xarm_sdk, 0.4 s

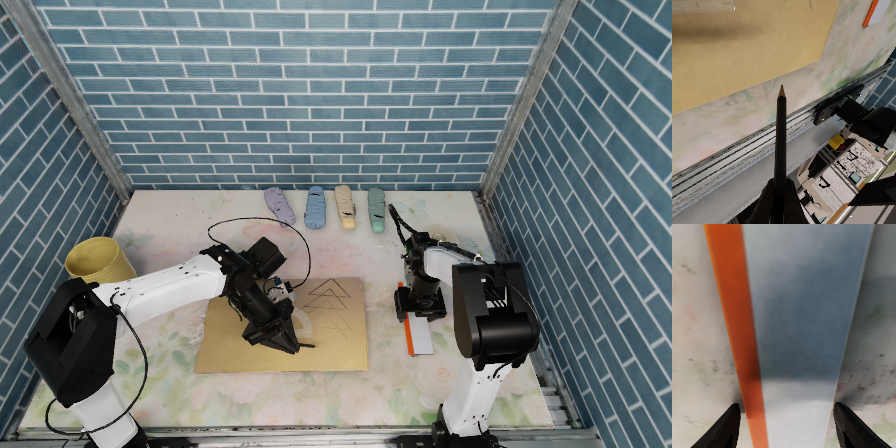R 294 -284 13, -3 0 -100, 1 -100 0, 66. L 176 2 124, -40 -58 -71, 8 -79 60, 7. Camera -140 -72 862, 66 -2 -75, -2 -100 1
right.set_servo_cartesian([294.2, -283.8, 13.4, 179.9, 1.8, 0.8])
right.set_gripper_position(593)
left.set_servo_cartesian([175.6, 1.7, 124.3, 139.7, 21.1, -11.2])
left.set_gripper_position(60)

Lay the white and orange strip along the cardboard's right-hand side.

right.set_servo_cartesian([296.0, -273.8, 37.0, 180.0, 1.3, 0.3])
right.set_gripper_position(487)
left.set_servo_cartesian([176.5, 1.4, 125.4, 139.8, 20.9, -11.2])
left.set_gripper_position(0)
